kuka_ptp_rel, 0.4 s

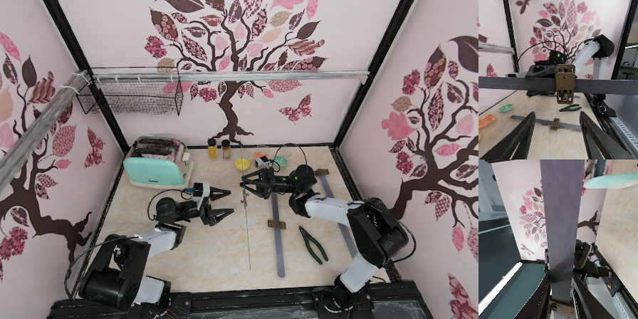R joints 29 97 50 61 -60 104, 295 20 285, 0 99 13, -2 13 -99, 27. L joints -16 79 23 77 65 -20, 237 77 256, 13 -98 14, -99 -13 1, 62. Camera -147 64 889, 67 -3 -74, -3 -100 2

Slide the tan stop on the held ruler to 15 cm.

R: PTP_REL {A1 0.09, A2 0.03, A3 0.05, A4 -0.10, A5 0.09, A6 -0.04}
R: GRIP(0.0)
L: GRIP(61.1)
